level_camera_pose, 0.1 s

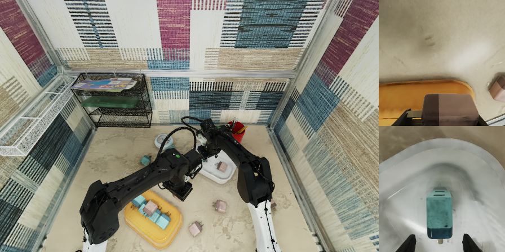R 96 778 522, -12 97 20, 87 1 49, 48. L -42 729 300, -2 100 -1, 80 0 -60, 60. Camera 840, 1 73 69, 100 -1 0
R524695381488597520587501549048 L489682325498600499580500440060

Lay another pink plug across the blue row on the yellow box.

R522682373488596526590499544049 L482673322500600498591500459020
